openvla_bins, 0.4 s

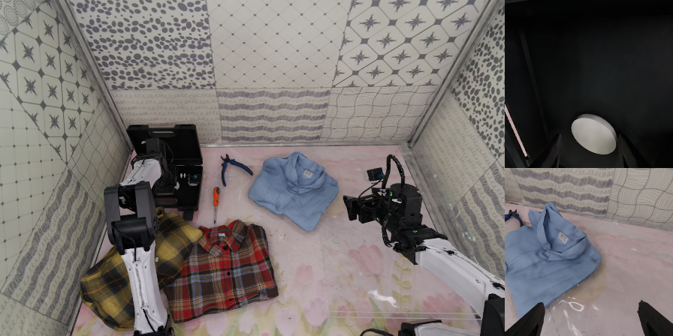R 318 81 868, -22 -33 92, 96 -21 16, 91. L -294 60 1078, 1 28 96, 1 96 -28, 55. Camera 893, -1 -64 -77

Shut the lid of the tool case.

128 128 128 128 128 128 250 129 102 87 142 130 128 179
